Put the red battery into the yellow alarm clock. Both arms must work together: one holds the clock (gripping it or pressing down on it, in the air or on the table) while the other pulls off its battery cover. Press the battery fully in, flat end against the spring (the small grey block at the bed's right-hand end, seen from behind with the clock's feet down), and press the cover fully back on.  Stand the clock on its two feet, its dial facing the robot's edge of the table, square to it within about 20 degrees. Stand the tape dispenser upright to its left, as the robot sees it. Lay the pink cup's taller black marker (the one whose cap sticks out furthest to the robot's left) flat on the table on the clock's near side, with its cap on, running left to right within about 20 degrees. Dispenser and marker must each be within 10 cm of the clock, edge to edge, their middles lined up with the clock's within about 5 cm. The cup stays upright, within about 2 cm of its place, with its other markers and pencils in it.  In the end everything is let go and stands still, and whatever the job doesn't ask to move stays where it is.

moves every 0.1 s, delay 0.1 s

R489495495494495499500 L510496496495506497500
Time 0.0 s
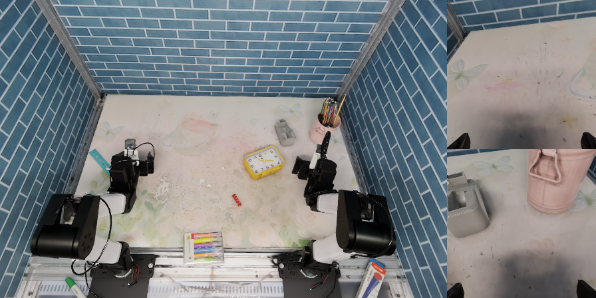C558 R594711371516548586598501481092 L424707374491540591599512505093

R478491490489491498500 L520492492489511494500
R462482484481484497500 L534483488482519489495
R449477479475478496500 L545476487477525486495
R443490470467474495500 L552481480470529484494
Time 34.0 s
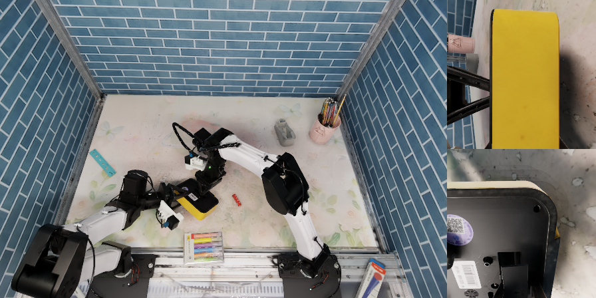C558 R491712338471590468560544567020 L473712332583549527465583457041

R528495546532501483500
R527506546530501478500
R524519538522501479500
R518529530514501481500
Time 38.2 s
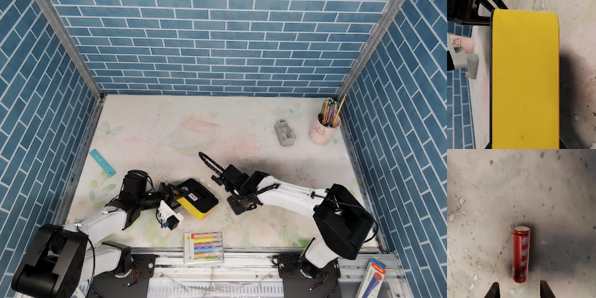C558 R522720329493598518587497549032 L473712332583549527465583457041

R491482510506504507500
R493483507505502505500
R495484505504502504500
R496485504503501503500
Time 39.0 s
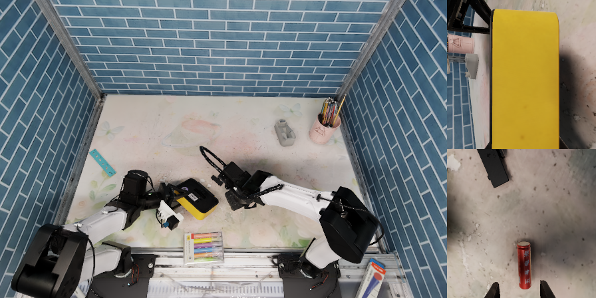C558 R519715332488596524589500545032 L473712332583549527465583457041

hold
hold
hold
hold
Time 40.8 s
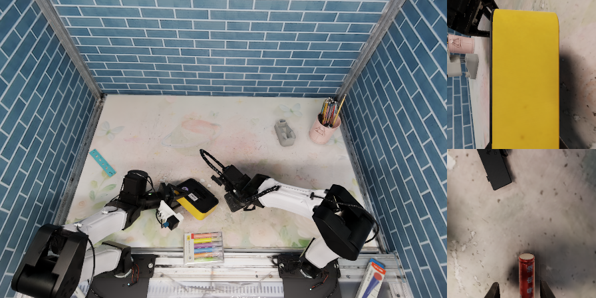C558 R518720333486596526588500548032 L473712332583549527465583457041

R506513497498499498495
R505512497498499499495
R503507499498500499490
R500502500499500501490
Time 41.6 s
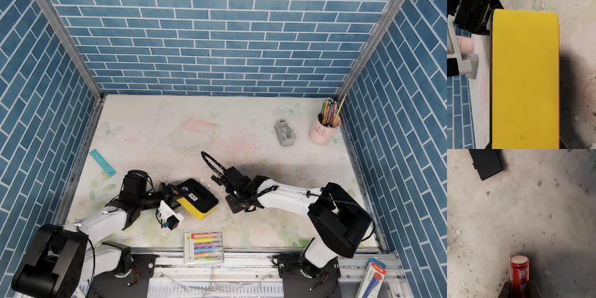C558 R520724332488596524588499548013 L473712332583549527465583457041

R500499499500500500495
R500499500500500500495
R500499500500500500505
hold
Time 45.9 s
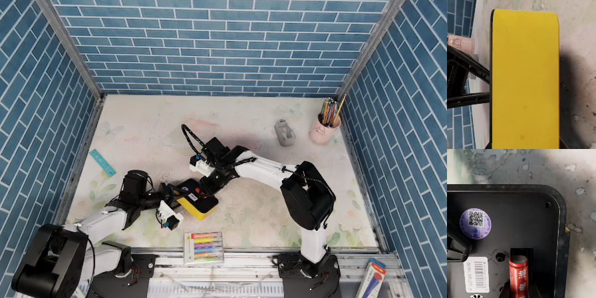C558 R487712334448583481556550565013 L473712332583549527465583457041

R501502501
R501502501
R501502501
R501502500
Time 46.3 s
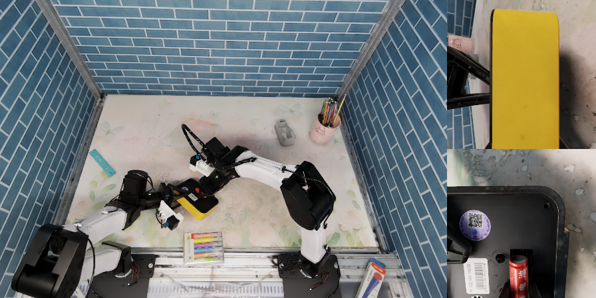C558 R487712334448583481557551564013 L473712332583549527465583457041

R501502500
R501502500
R501502500
R501502501
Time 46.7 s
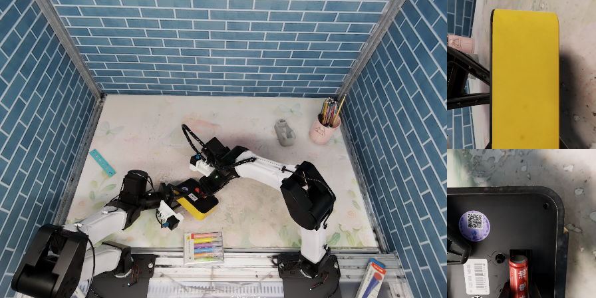C558 R487712334448583481558551564013 L473712332583549527465583457041

R501502500
R501502500501499499514
R501501500501499499506
hold
R504503502
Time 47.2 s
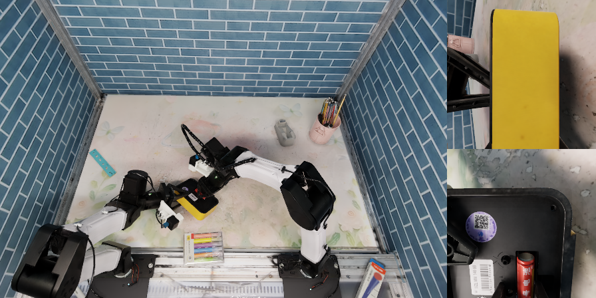C558 R486711334447583481557551564019 L473712332583549527465583458041

R503502501
R503502501
R503502501
R503502500
R503502500
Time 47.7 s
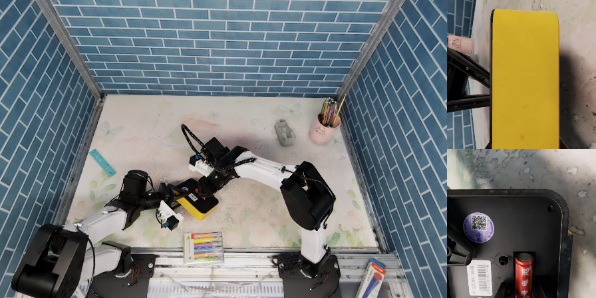C558 R486711334447583481557551565019 L473712332583549527465583458041

R504496504499499497500
R505491508497498495500
R503489510493495491500
R500488509490493489500
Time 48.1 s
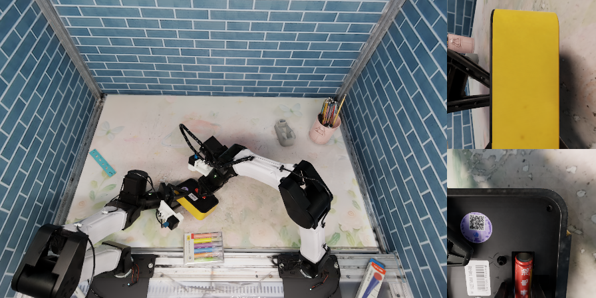C558 R487712336454586479559548566018 L473712332583549527465583457041

R499486505491494493500
R500484500490494494500
R500484499490494494500
R497484501490494495500
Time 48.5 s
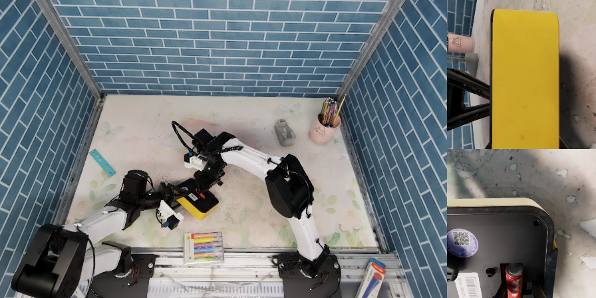C558 R485711339466589470559546567018 L473712332583549527465583456041

R499487498492496498500
R503487493493499500500
R502487493495500502481
R498487497496501504481
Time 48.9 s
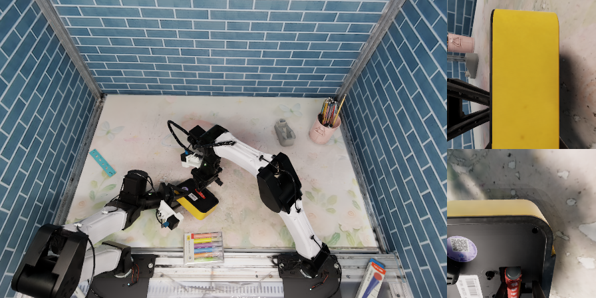C558 R486711339472589464559546567005 L473712332583549527465583457041

R496487499497501505495
R495487500498502505500
R494488501499502505500
R495490500499501504500
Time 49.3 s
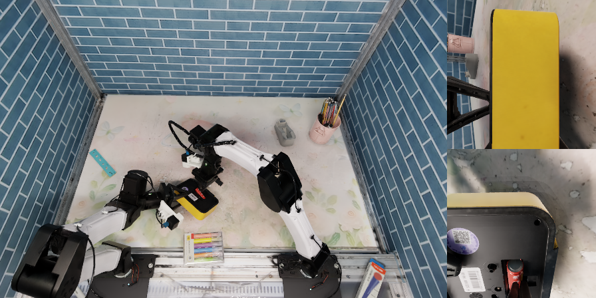C558 R486710338471588462559548566000 L473712332583549527465583457041

R494494499500501503500
R495498498
R496502498
R497502498
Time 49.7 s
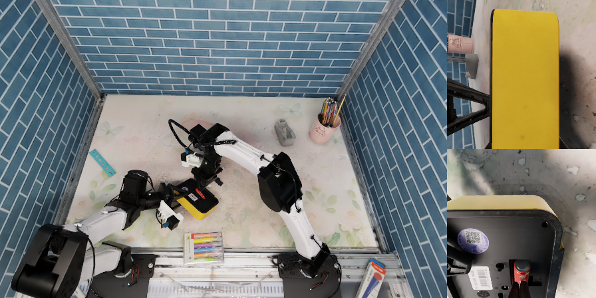C558 R485709338469587462558550565000 L473712332583549527465583457041

R498502498
R499502498
R499502498
R500502498
R499502498
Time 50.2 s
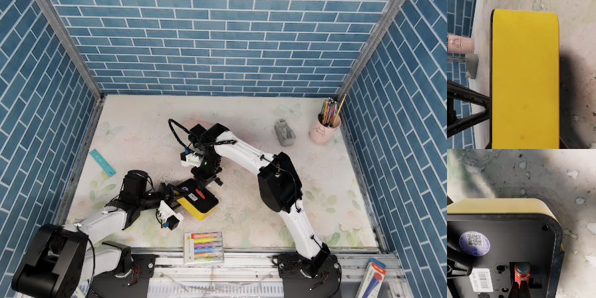C558 R485710338468587462558550565000 L473712332583549527465583457041

R500501498
hold
hold
R500497500
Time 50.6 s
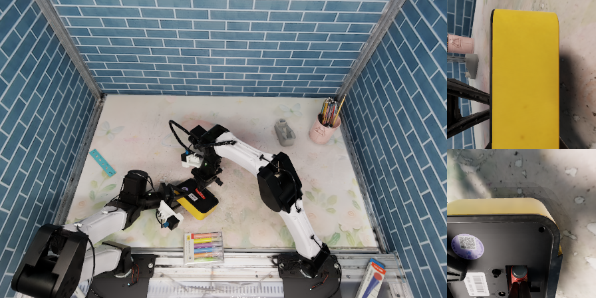C558 R485711338468587462559550564000 L473712332583549527465583457041

R500496500
R500496500
R500498500
hold
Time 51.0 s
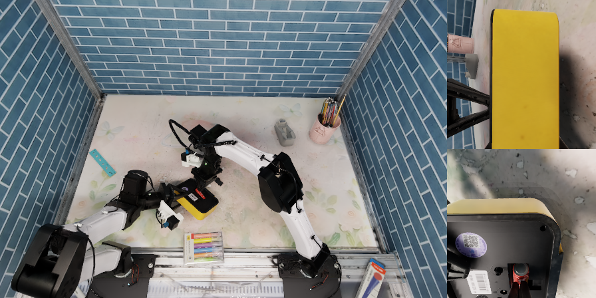C558 R485710338468587462558550564000 L473712332583549527465583457041

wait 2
R500503498
R500506496
R499508495
R497508495
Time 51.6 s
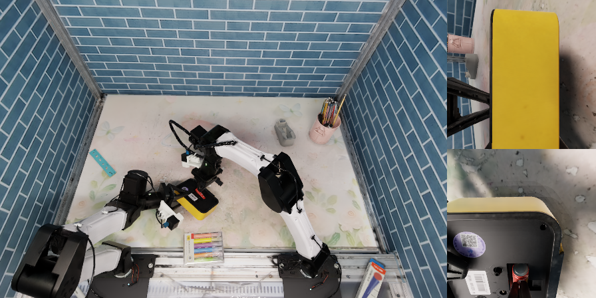C558 R485711337468587462559550564000 L473712332583549527465583457041

R495507497
R495510496
R494512494
R493514493
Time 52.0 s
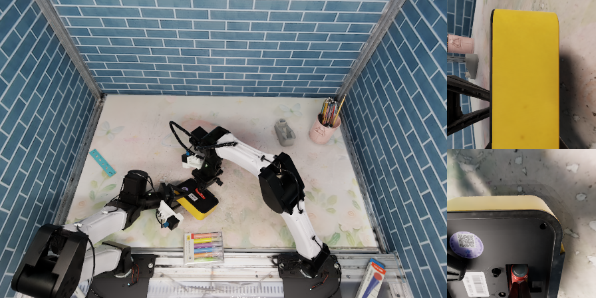C558 R485711337467587463559549564000 L473712332583549527465583457041

R492516492
R492518491
R493518491498498499500
R493517491498498499500
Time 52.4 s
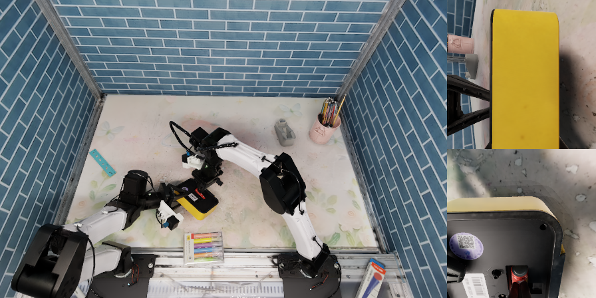C558 R485711337467587464559549564000 L473712332583549527465583457041

R493517491498498499500
R493517491498498499500
R493517491498498498500
R493517491498497498500
R493517491498497499500
R494516492497497499500
R494516492497498499500
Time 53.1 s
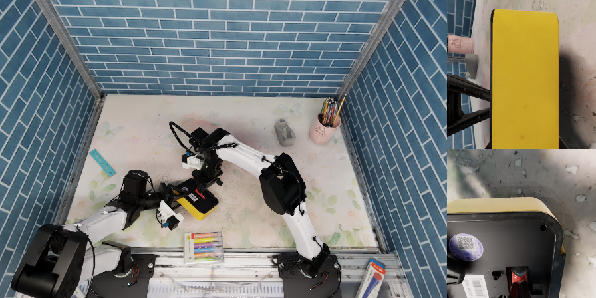C558 R485712337467588465559548564000 L473712332583549527465583457041

R494516492497498499500
R494516491497498499500
R494516492497498499500
R494516492497498499500
R494516492497498499500
R494516492497498499500
R494516492497498499500
R494516492497498499500
R494518491497498499500
R493520491498498499500
R493520491497498499500
R493520491497498499500
R494519491497498499500
R494519491497498499500
R493519491497498499500
R494519491497498499500
R494519491497498499500
R494519491497498499500
R494519491497498499500
R494519491497498499500
R494519491497498499500
R493519491497498499500
R494519491497498499500
R500500500500500500500
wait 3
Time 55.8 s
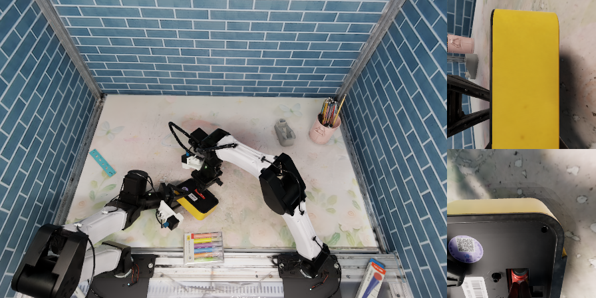C558 R485712337467588465559548564000 L473712332583549527465583457041

R501496502499499500500
R503491504498498499500
R502487506498498500500
R502487508497498499500
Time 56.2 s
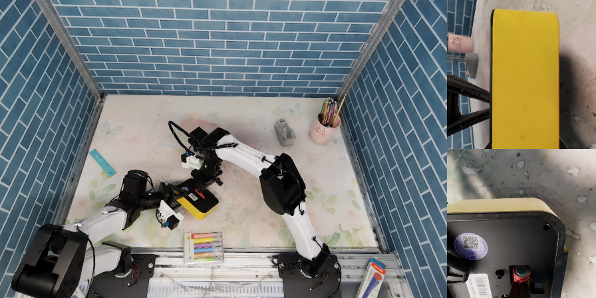C558 R484709338466588466558548565000 L473712332583549527466583456041

R505494505496498498500
R507498503496499498500
R508504500496500498500
R506506500496500499500
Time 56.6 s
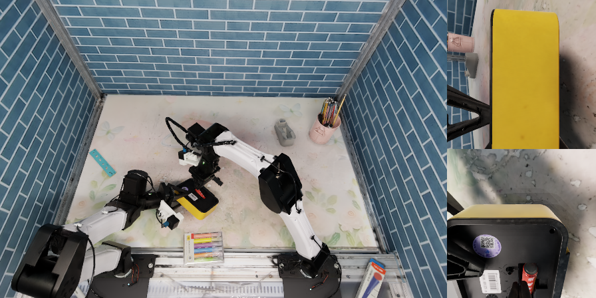C558 R483708338467588464557548566000 L473712332583549527466583456041

R505508499497500499500
R505508500497500499500
R505507501
R503504502
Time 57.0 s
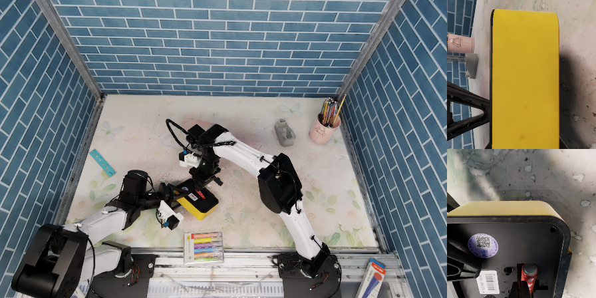C558 R483709338468587463558549566000 L473712332583549527465583457041

R504503503
R504503503
R504503503
R504503502
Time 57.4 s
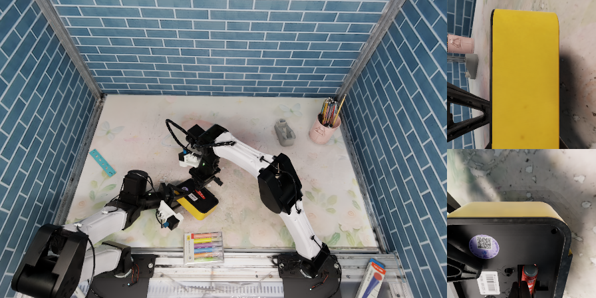C558 R483709338468587463557549566000 L473712332583549527465583457041

R504502502
R503500501
R503499501
R502499502
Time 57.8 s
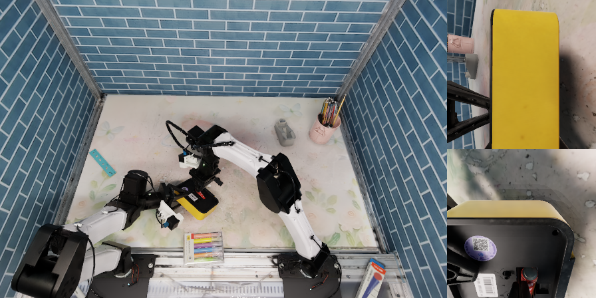C558 R483710337469587462557550565000 L473712332583549527465583457041

R501499502
R501499502
hold
hold
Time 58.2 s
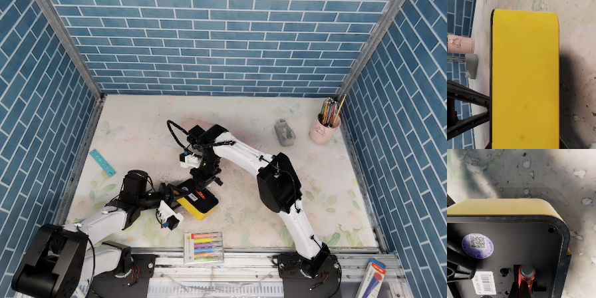C558 R484710337469587461557550565000 L473712332583549527465583457041

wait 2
R500496502
R501492504501501500500
R503492506
R506494506
R506497504
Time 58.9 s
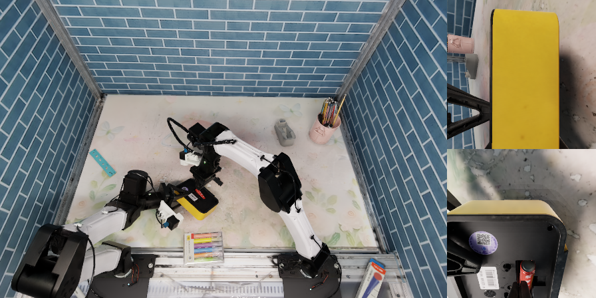C558 R484707339467587462558550565000 L473712332583549527465583457041

R504499502
hold
R499503498
R499506497
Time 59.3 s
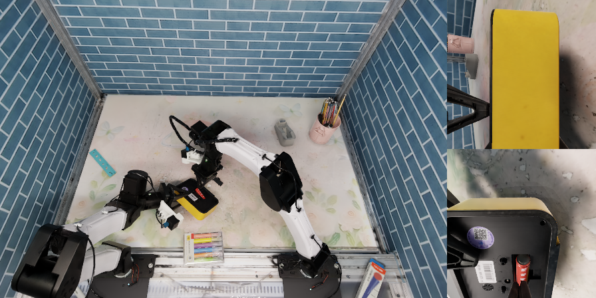C558 R485707340467587462558550564000 L473712332583549527465583457041

R498509496
R498509496
R499507497
R499505498
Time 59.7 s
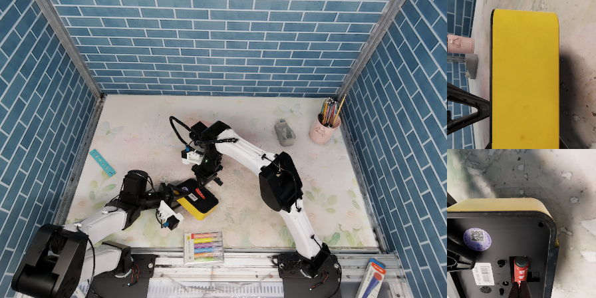C558 R485708340467587462558550564000 L473712332583549527465583457041

R499505498
R499505498
R500505498
R500504498
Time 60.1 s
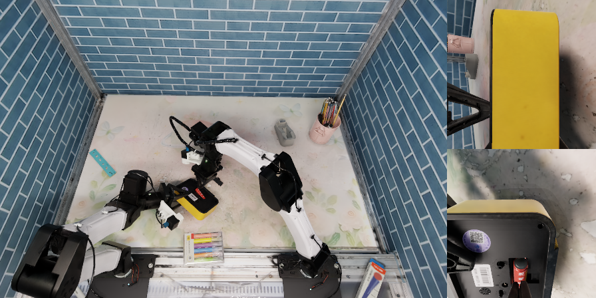C558 R485708340467587462558550565000 L473712332583549527465583457041

R500503498
hold
hold
hold
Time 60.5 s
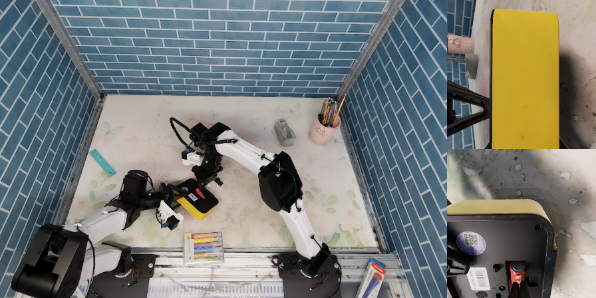C558 R485709339468587462558550564000 L473712332583549527465583457041

hold
hold
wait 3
R499501498
R498504496
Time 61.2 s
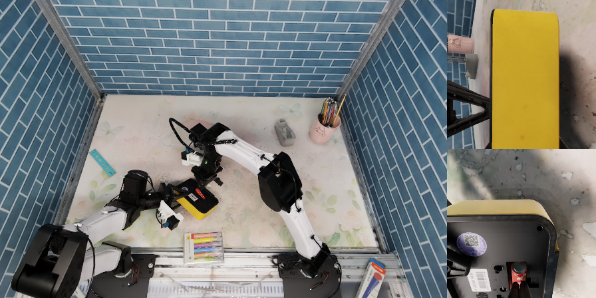C558 R485710339468587462558549564000 L473712332583549527465583457041

R496506495
R495505495
R494505497
R493507495
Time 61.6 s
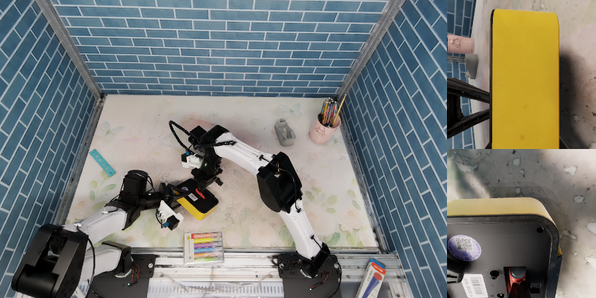C558 R485711338469587462559549564000 L473712332583549527465583457041

R493507496
R493509494
R493511493
R493511493
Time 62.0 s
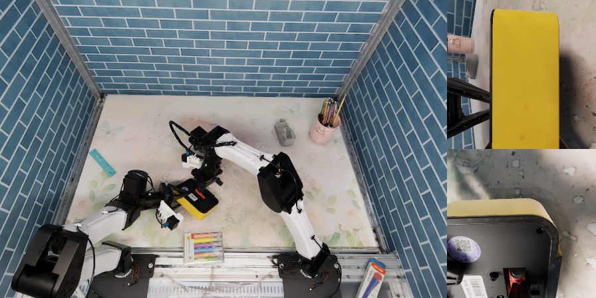C558 R485712338468587463560549563000 L473712332583549527465583457041

R492513492
R491515490
R491515490
R492515491
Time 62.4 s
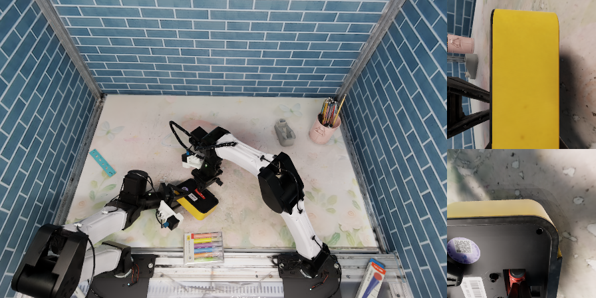C558 R485712338467587463560549563000 L473712332583549527465583457041

R492515491
R492514491
R492514491
R492514491
R492514491
R492514491
R492514491
R492514491
R492514491
R492514491
R492514491
R492514491
R492514491
R492514491
R491516490
R491517489500497499500
R491517489500497499500
R491517489500497499500
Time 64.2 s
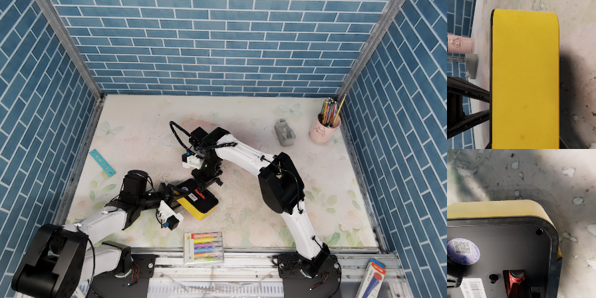C558 R485712338467587464560549563000 L473712332583549527465583457041

R491517490499497499500
R491517490499497500500
R491517490499497500500
R491517490499497500500
R491517490499497500500
R491517490499497500500
R491517490499497500500
R491517490499496500500
R491517489499496499500
R491517490499497499500
R491517490499497499500
R500500500500500500500
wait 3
R500496502500499500500
R502491504500497500500
R501486505499497500500
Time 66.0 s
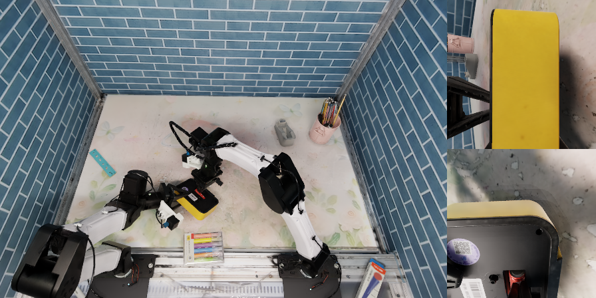C558 R485711338467587464560549563000 L473712332583549527465583457041

R500485506499496500500
R502492504498497500500
R504498500498498499500
R504503498497499499500
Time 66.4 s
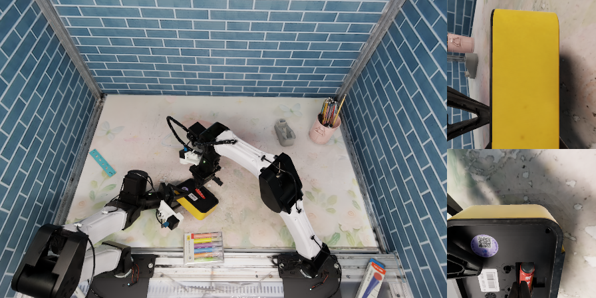C558 R484707339467587464558549565000 L473712332583549527465583456041

R502506498
R502508498
R502508498
R501506499
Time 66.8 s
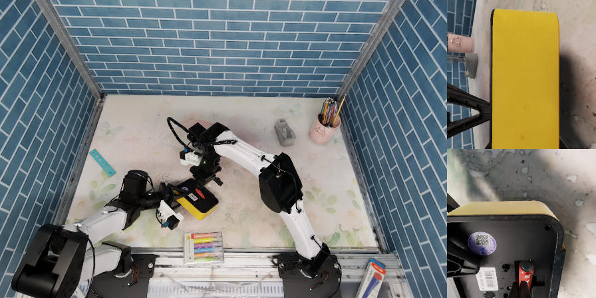C558 R484709338468587463559549565000 L473712332583549527465583456041

R499504500
R499503500
R500503500
R500503500
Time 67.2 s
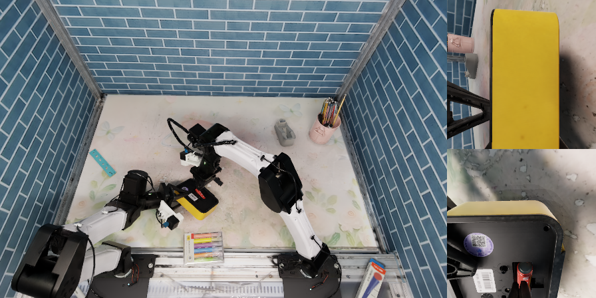C558 R484709339468587464559549565000 L473712332583549527465583457041

R500503500
hold
hold
hold
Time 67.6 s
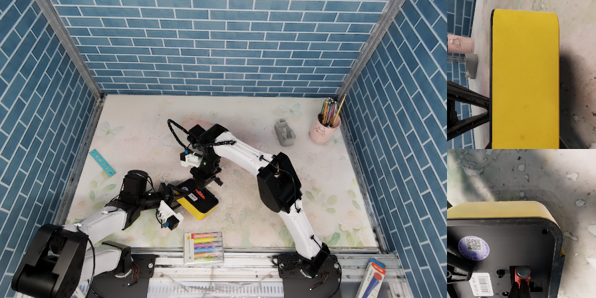C558 R484710338468587462558549565000 L473712332583549527465583457041

R500498500
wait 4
R499503499
R499507498500500499500
R498512497
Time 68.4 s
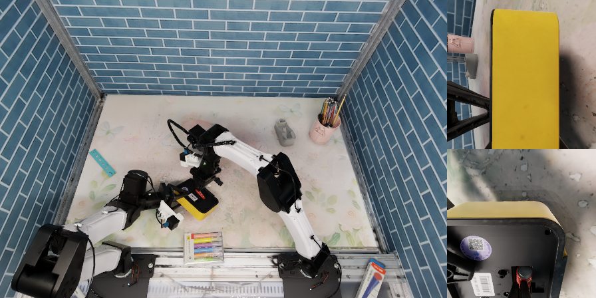C558 R484710338468587462558550565000 L473712332583549527465583457041

R497515496
R495518495
R494521493
R494524491
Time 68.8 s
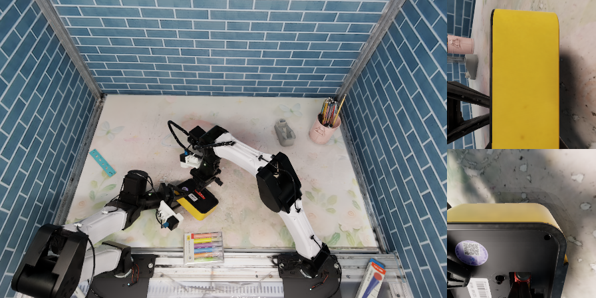C558 R483712338467586461558551564000 L473712332583549527464583458041

R493527489501500497500
R493526490501500497500
R495521492500500496500
R496521491500499496500
